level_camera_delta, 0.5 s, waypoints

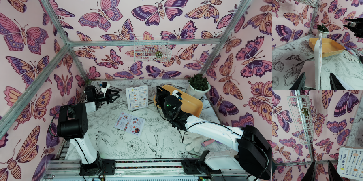R 132 512 433, -18 6 98, 0 100 -6, 21. L -139 613 471, 95 3 30, 30 -28 -91, 45. Camera 799, -1 77 63, 100 1 0

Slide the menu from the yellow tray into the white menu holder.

done
